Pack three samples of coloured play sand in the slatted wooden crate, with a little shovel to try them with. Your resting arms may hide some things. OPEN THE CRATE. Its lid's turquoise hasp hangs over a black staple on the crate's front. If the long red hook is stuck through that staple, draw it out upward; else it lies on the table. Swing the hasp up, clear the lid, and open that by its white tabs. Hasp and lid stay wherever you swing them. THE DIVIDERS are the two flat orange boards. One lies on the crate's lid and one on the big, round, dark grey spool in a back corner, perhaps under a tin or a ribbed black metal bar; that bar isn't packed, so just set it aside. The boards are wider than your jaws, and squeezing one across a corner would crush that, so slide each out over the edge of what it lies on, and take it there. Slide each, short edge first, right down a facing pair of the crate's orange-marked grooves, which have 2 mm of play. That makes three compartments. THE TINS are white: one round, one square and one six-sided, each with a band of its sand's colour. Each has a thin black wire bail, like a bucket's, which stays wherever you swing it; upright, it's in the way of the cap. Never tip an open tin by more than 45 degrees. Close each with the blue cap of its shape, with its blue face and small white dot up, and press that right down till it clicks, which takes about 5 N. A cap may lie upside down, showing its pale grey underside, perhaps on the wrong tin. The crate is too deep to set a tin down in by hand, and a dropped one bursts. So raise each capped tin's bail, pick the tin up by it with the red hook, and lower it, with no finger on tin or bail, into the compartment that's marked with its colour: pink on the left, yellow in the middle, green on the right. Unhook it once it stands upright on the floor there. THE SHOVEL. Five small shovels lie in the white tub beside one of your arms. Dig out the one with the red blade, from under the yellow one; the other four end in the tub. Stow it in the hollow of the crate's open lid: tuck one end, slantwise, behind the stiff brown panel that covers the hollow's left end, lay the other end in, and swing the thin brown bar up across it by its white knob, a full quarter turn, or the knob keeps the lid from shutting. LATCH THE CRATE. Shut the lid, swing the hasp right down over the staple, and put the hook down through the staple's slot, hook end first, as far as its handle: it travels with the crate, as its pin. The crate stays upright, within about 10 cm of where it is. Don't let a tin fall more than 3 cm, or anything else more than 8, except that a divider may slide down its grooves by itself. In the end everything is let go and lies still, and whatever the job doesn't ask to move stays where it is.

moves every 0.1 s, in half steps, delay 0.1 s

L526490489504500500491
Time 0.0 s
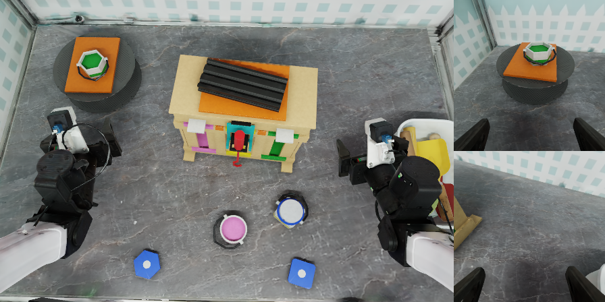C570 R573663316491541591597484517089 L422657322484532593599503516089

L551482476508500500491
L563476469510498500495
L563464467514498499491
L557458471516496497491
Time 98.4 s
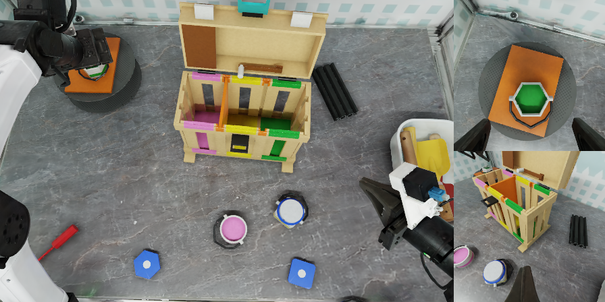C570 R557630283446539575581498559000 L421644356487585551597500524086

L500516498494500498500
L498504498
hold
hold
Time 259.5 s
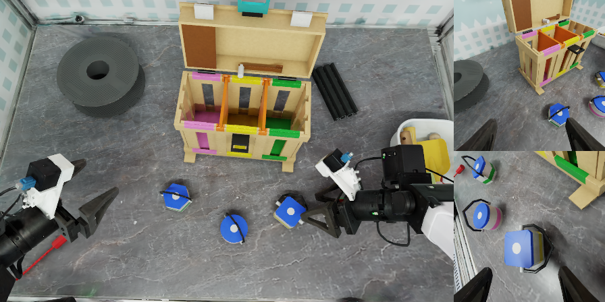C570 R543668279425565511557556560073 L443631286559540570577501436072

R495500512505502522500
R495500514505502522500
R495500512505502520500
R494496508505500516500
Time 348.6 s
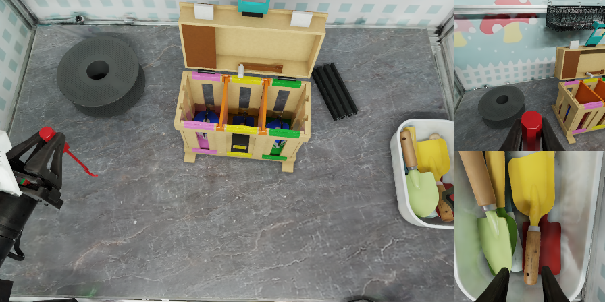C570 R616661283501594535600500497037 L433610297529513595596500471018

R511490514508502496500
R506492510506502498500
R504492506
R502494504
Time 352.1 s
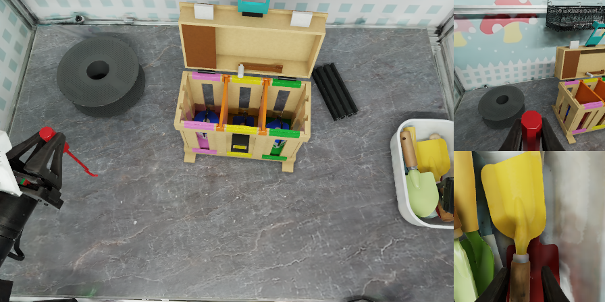C570 R619673289504592540600499493037 L433610297529513595596500471018

R494520496
R494514496
R498506498
hold
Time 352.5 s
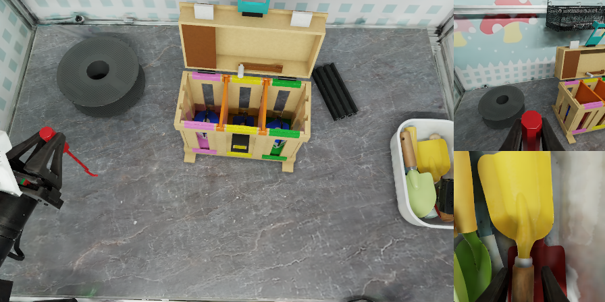C570 R618675288503593538600500494037 L433610297529513595596500471018

hold
hold
R502500500500500498463
R502498500500500500463
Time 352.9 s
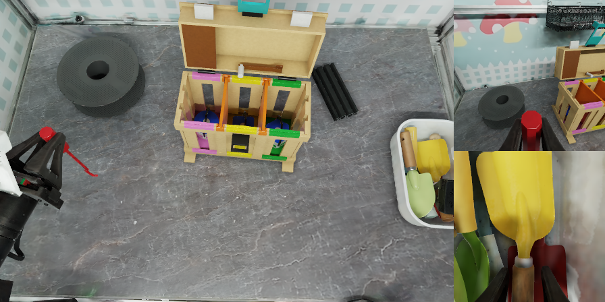C570 R619675288503593537600499493021 L433610297529513595596500471018

R502498500500500500479
R500498500500498500479
R500498500500500500479
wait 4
R493472484496500502490
R487444469492500506490
R488414466494500506490
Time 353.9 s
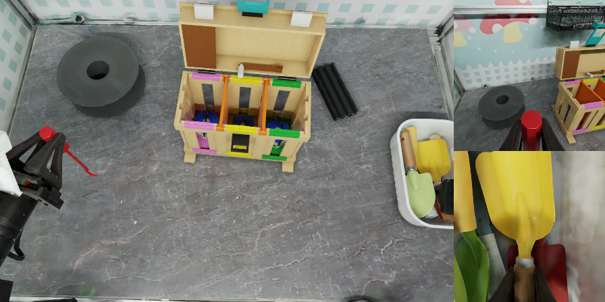C570 R617674286501594535600501493021 L433610297529513595596500471018

R495392472
R487392479500500500490
R471400479498500500490
R441424479496502500490
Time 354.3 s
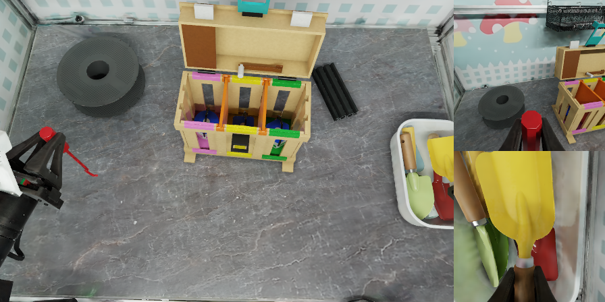C570 R616657284503594535600500493021 L433610297529513595596500471018

R421440482494502500490
R411452484494504500490
R417458478496508500490
R423458473496510500490
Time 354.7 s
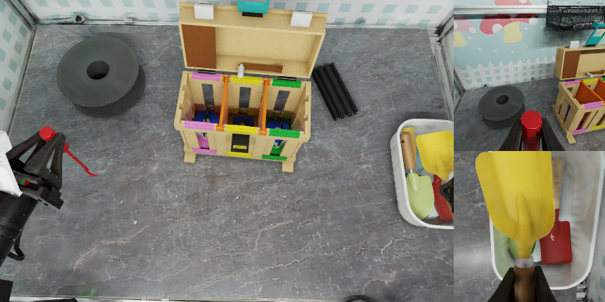C570 R604651283502594533600499496021 L433610297529513595596500471018

R424458467498512500490
R451472472498510500490
R449478476502510498490
R441480481504510498490
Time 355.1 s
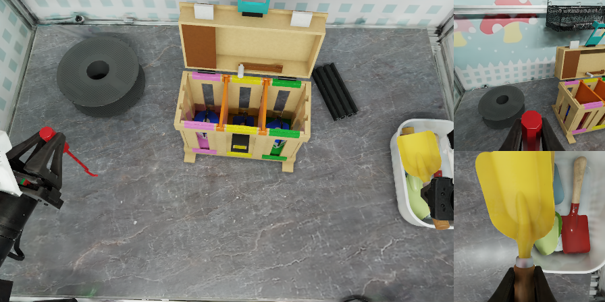C570 R594645280503594533600499494021 L433610297529513595596500471018

R447484484506508498490
R456498498508508500490
R464516512510510500490
R465540532510506500490
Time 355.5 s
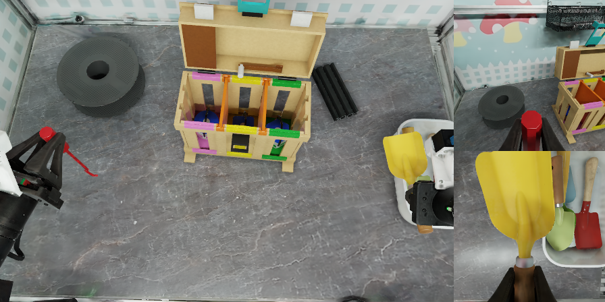C570 R582646279503594534600499496021 L433610297529513595596500471018

R472550549514504499490
R487546557514506497490
R491552558514506497490
R493556558516506497490
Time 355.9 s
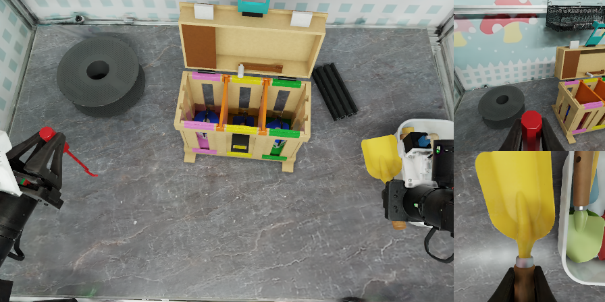C570 R579655283502594534600499496021 L433610297529513595596500471018

R493564558516506499490
R494546550514504499490
R496538544516504499490
R496530540516502497490
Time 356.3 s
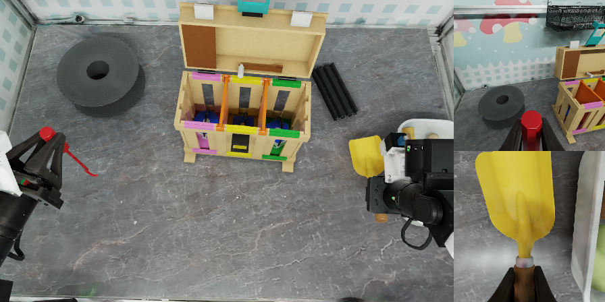C570 R577666288502594534600499494021 L433610297529513595596500471018

R495534532514502497490
R495530526510502498490
R499522522510502500490
R501516518510502500490
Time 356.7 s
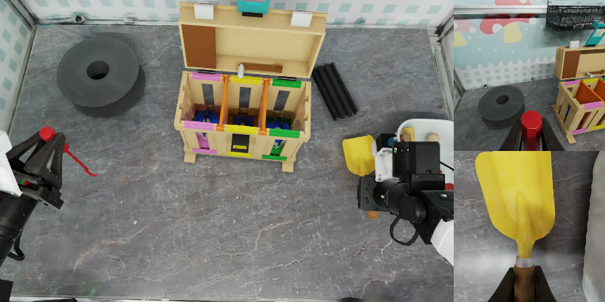C570 R576672289503594535600499495021 L433610297529513595596500471018

R501514514508502498490
R500514510506502498490
R502514510
R502514506
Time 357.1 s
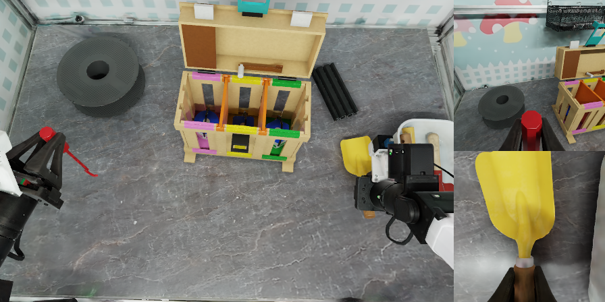C570 R576675290503593535600499494021 L433610297529513595596500471018

R502514506504502500490
R502508508
R502502510
R502498510506502500490
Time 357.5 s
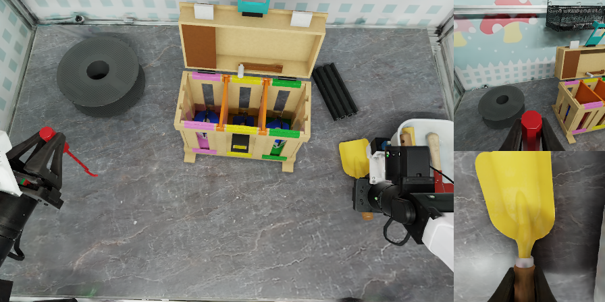C570 R576677289503594535600499494021 L433610297529513595596500471018

R502498508506502498490
R502498508506502498490
R502498508
R502498506
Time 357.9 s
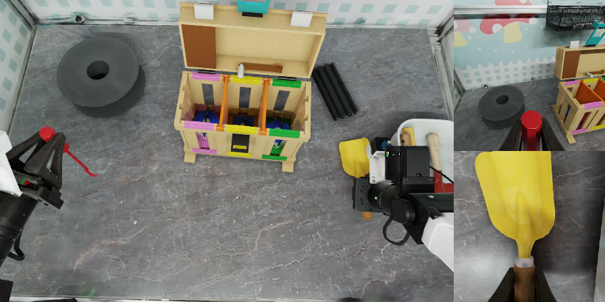C570 R576677290503593536600499494021 L433610297529513595596500471018

R502498504
R500498504
hold
hold
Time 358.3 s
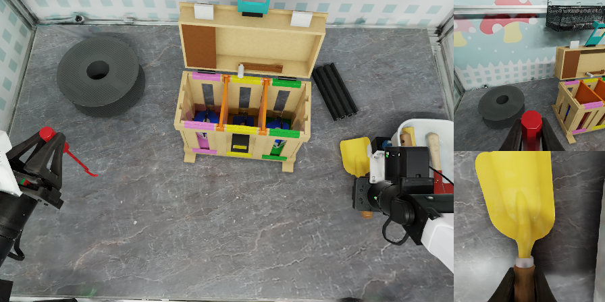C570 R576677290504593537600498493021 L433610297529513595596500471018

hold
hold
R500498500500500500519
R500498500500500502519
R500498500500500502517
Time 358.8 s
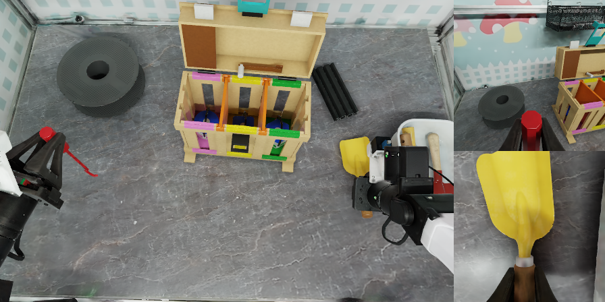C570 R576677290504593537600498493038 L433610297529513595596500471018

hold
hold
hold
hold
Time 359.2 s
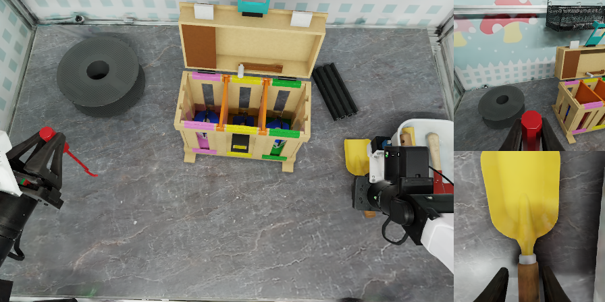C570 R576677291504593537600498493039 L433610297529513595596500471018

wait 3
R499474480494498500500
R496450462488496501500
R517420485486496499500
R539406514486496499500
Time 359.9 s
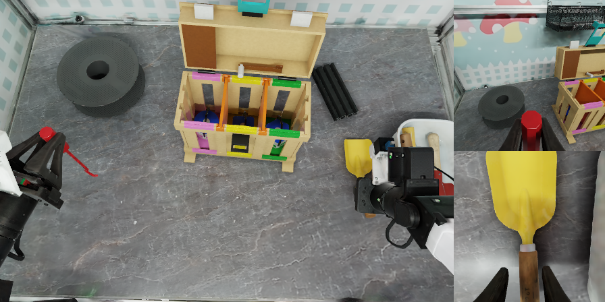C570 R576670289504593537600499494039 L433610297529513595596500471018

R557428529486496499500
R561456525482494499500
R557480515478492499500
R534496504482492501500
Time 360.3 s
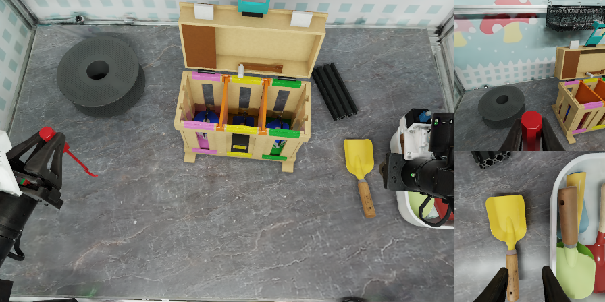C570 R588656298506594534600497492039 L433610297529513595596500471018

R540500510486492501496
R553506514486492503500
R571504529486494503500
R553504522490494502500
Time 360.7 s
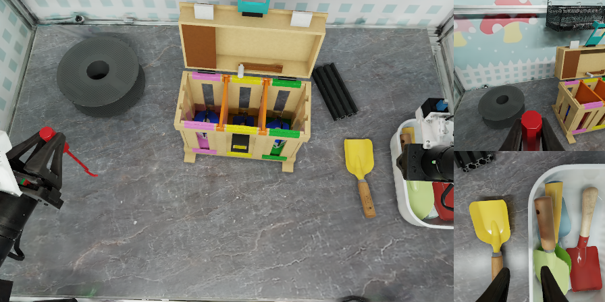C570 R597656301506595531600497492036 L433610297529513595596500471018

R551508516492492502500
R554512510490492504500
R575516517488494505500
R555516514490494504500
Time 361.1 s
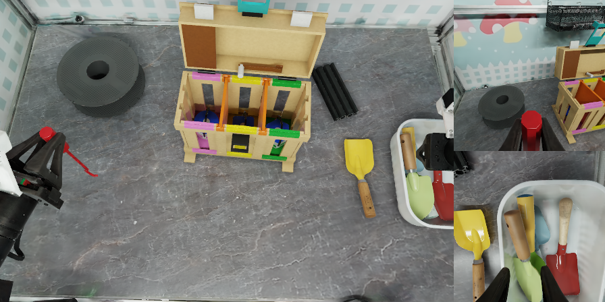C570 R608655304506596529600497492036 L433610297529513595596500471018

R548518508492494504500
R544518502492492504500
R552518504492494504500
R550518504492496504500
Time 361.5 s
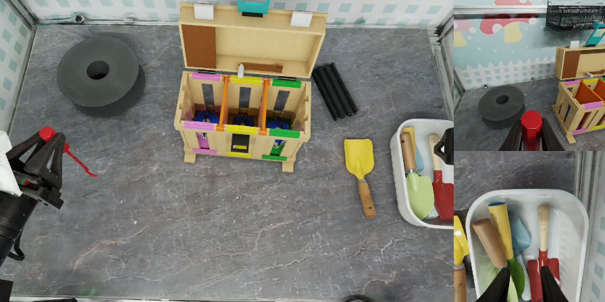C570 R617656306506596528600496493036 L433610297529513595596500471018

R536518502494494506500
R518516499494494506500
R508524498494494506500
R502530498494496506500
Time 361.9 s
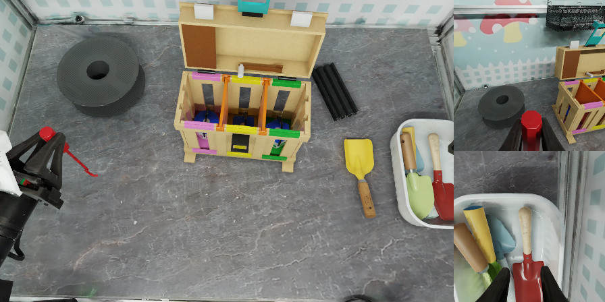C570 R622657306505596527600496493036 L433610297529513595596500471018

R502534500494498506500
R504536500494498506500
R506538502494498504500
R506540502496498504500
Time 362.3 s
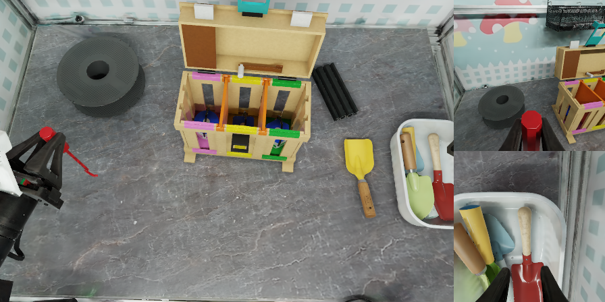C570 R622659306504596526600497494036 L433610297529513595596500471018

R506538500496500504500
R504534498496500504500
R500532496494498506500
R498530496494498506500
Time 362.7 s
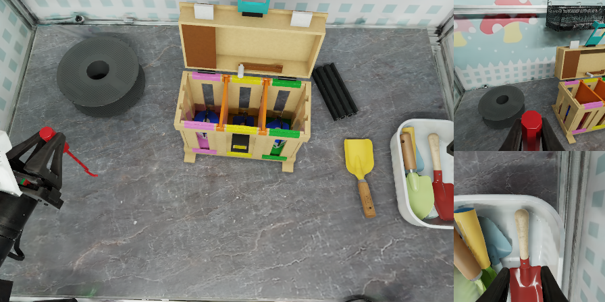C570 R623660307505596527600497494036 L433610297529513595596500471018

R498530494494498506500
R498526494494500506500
R498526494494500504500
R498524494494500504500
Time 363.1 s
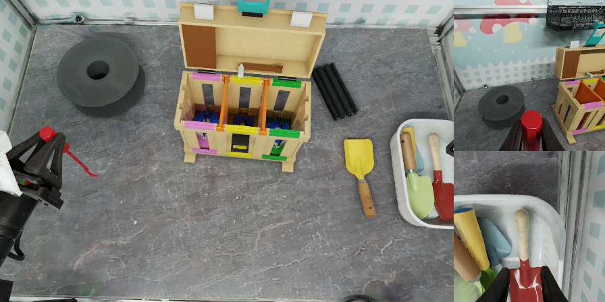C570 R623662307504597525600498494036 L433610297529513595596500471018

R498516496
R500506498
hold
hold
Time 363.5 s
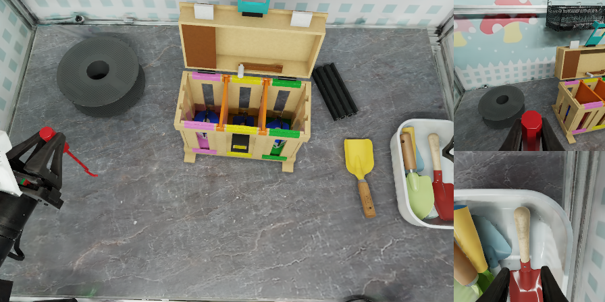C570 R623664307503597524600499494036 L433610297529513595596500471018

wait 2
R498520508502496498500
R499538516504492498500
R499538516504492498500
R499540518504494498494
R497534518504496498494
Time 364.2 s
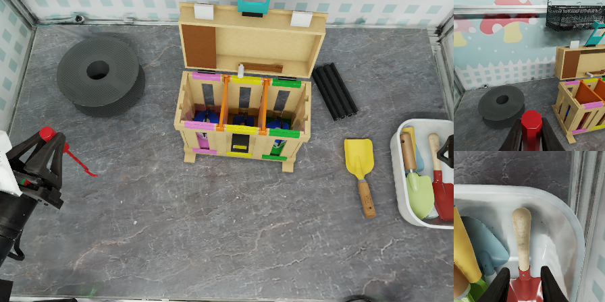C570 R623670307502597524600499496033 L433610297529513595596500471018

R497532516
R497522512
R496518510
R494516510
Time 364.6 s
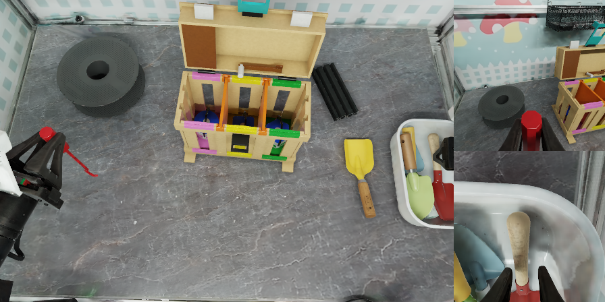C570 R624674307502597525600498496030 L433610297529513595596500471018

R494518510500498500500
R492522508
R492522508
R492518506
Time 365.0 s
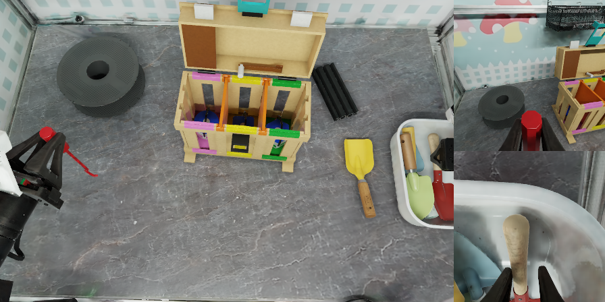C570 R624677308502597524600499496030 L433610297529513595596500471018

R490514506
R490510506
R492506508
R492504508
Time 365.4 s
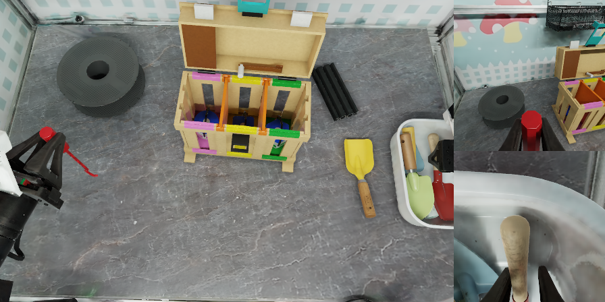C570 R624678308502597525600498497030 L433610297529513595596500471018

R492502506
R492502506
R492502506
R492502504
R496500504
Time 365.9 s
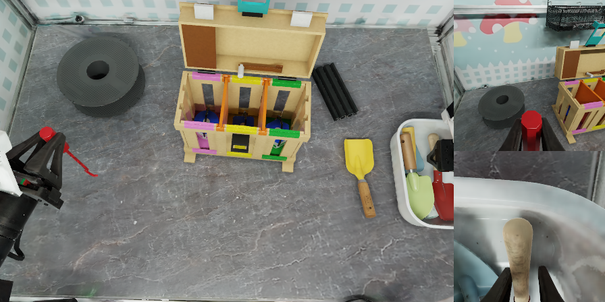C570 R623679308502597525600499498030 L433610297529513595596500471018

hold
hold
hold
R502498502500500500469
R500498500500500502470
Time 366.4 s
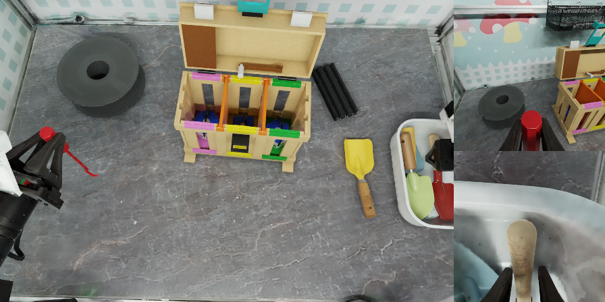C570 R622679308502597525600499498016 L433610297529513595596500471018

R502498500500500500484
R500498502500500500484
R500498500500500500484
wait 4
R495468488496500502490
R491440474492500506490
R495412474494500504490
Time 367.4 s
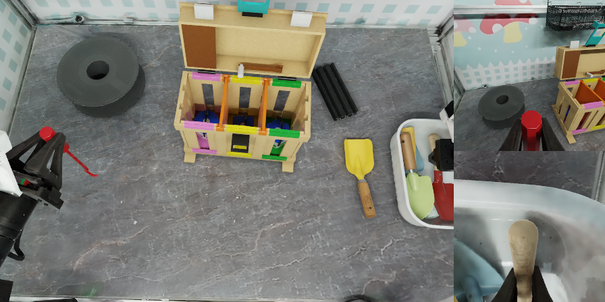C570 R622677308500597522600500498016 L433610297529513595596500471018

R497392476498502500490
R495382488508498490490
R492384494513496483490
R468406501517490473490
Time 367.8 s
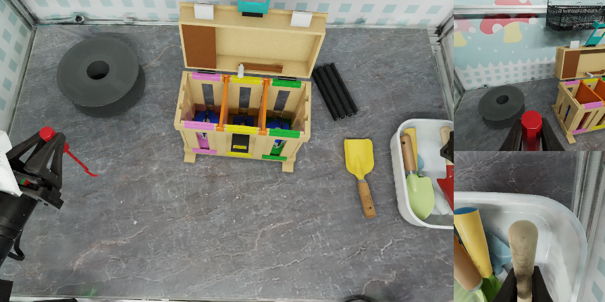C570 R622663308502597525600498498016 L433610297529513595596500471018

R446426512518484465490
R446450512517486469490
R448460510517488467490
R454460510520490465490
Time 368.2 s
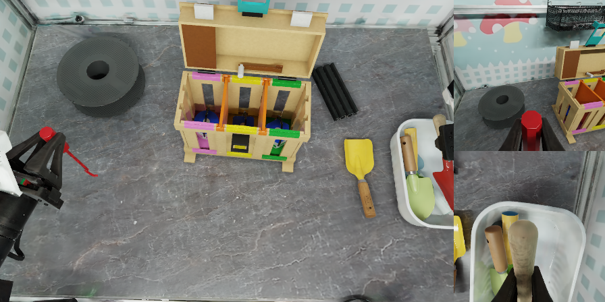C570 R609655310511594533598485510016 L433610297529513595596500471018

R464460508519492467490
R455452514523490467490
R453448520526490463490
R461456514525492467490
